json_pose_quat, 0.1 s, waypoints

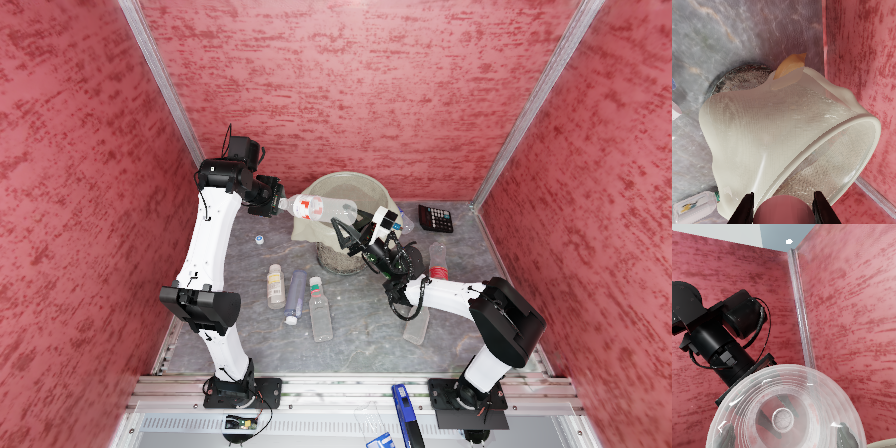R 323 43 387, 49 70 53, 86 -50 -14, 52. L 407 210 339, 48 -34 -81, 80 -21 56, 30. Camera -117 63 882, 64 -1 -77, 0 -100 1
{"right": {"position": [0.323, 0.043, 0.387], "rotation": [0.464, -0.447, -0.189, -0.741], "gripper": 0.052}, "left": {"position": [0.407, 0.210, 0.339], "rotation": [0.290, 0.771, 0.558, 0.101], "gripper": 0.030}}

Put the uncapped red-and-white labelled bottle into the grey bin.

{"right": {"position": [0.314, 0.045, 0.377], "rotation": [0.465, -0.453, -0.207, -0.732], "gripper": 0.011}, "left": {"position": [0.401, 0.225, 0.316], "rotation": [0.258, 0.781, 0.564, 0.074], "gripper": 0.000}}
